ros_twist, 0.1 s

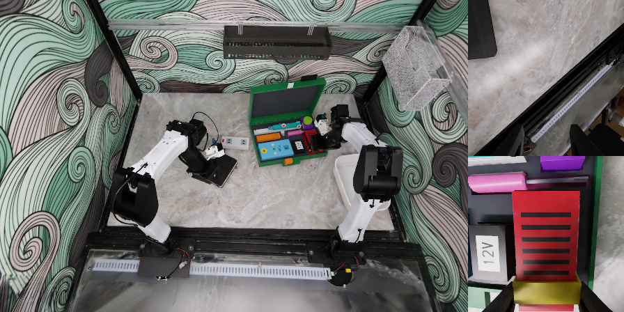R 424 -282 57, 27 18 -95, 21 -97 -13, 59. L 204 137 151, -30 -48 -82, -34 -75 57, 45. Camera -159 45 956, 50 3 -86, 3 -100 -1

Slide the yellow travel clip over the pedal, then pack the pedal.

right_twist: {linear: {x: -0.005, y: -0.014, z: -0.017}, angular: {x: 0.00, y: 0.02, z: -0.02}}
right_gripper: {position: 0.047}
left_twist: {linear: {x: 0.000, y: 0.000, z: 0.000}, angular: {x: 0.00, y: 0.00, z: 0.00}}
left_gripper: {position: 0.045}
